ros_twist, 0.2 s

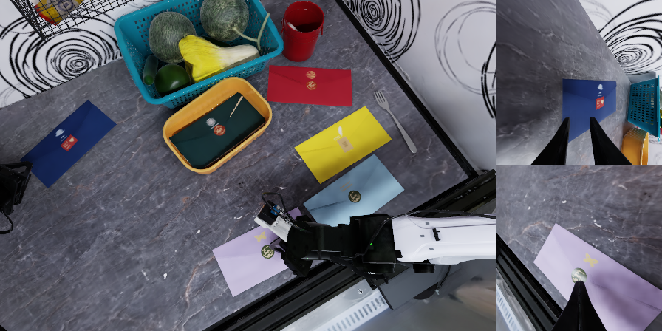R 140 -59 43, 29 52 -80, 49 -80 -35, 0. L 560 359 42, 62 -40 -68, 28 -70 66, 31. Camera 138 11 743, 26 -14 -96, -48 -88 0

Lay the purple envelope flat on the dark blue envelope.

right_twist: {linear: {x: 0.000, y: 0.000, z: 0.000}, angular: {x: 0.00, y: 0.00, z: 0.00}}
right_gripper: {position: 0.000}
left_twist: {linear: {x: -0.059, y: 0.028, z: 0.055}, angular: {x: 0.00, y: 0.03, z: 0.00}}
left_gripper: {position: 0.071}
